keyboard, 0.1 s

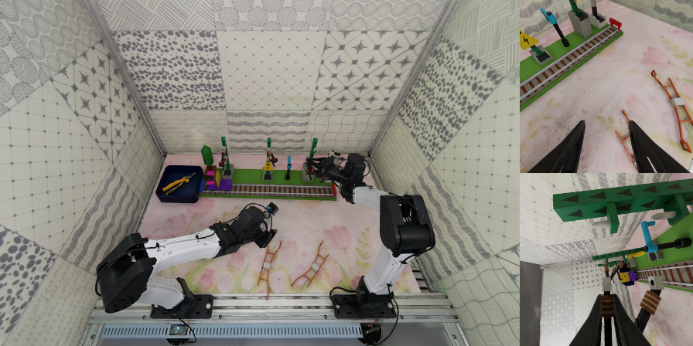R 202 658 615, -77 11 63, 1 99 -15, 15. L 33 751 370, 54 66 51, 68 2 -74, 59. Camera 878, 0 76 64, 100 0 0

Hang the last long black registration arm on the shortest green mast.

R> d7 r1 w9 i1 e1 x15 L> d1 f2 s8 k3 q2 j2
